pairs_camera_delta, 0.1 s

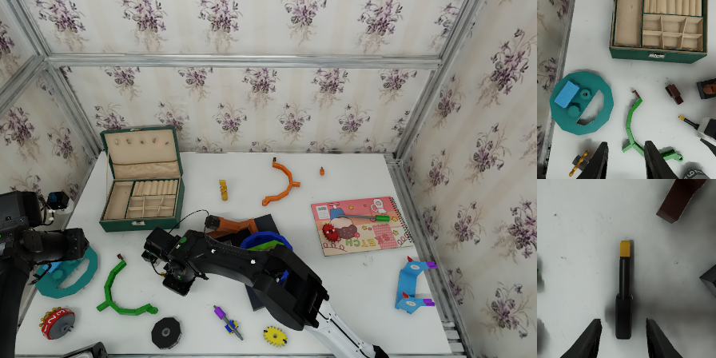R -235 280 861, -27 54 80, 38 -70 61, 40. L -448 154 732, -8 18 98, 99 -10 10, 32. Camera 867, 2 -65 -76

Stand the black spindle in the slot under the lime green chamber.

R: position x=+4 y=+7 z=+6 rotation rx=-0.8 ry=+0.6 rz=-0.3 grip=-1 | L: position x=+0 y=+0 z=+0 grip=-1
